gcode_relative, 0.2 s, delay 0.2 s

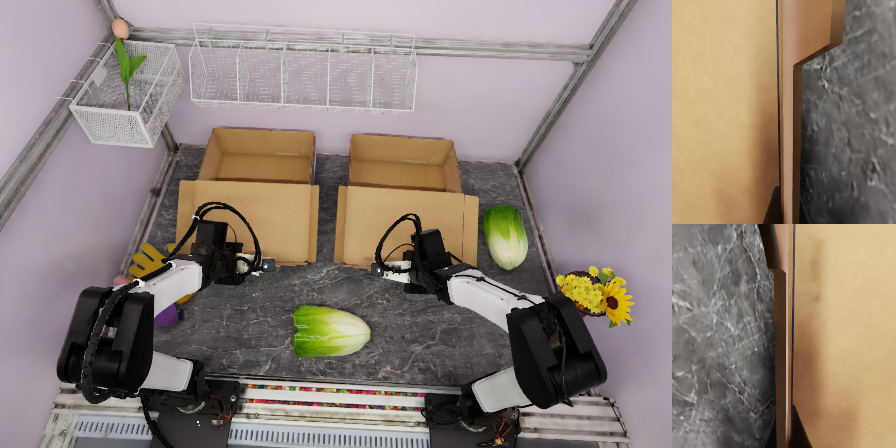R 325 -171 43, 50 20 -84, 86 -1 51, 2. L 321 249 42, 52 -20 -83, -85 -2 -52, 2. Camera -118 4 908, 55 1 -83, 5 -100 2

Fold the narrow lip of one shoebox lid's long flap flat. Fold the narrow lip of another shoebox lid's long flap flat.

T1 G91 G1 X0.0 Y0.0 Z0.0 A0.1 B0.1 C0.0 S0.0
T2 G91 G1 X-0.3 Y0.1 Z0.2 A0.0 B0.0 C0.0 S0.5
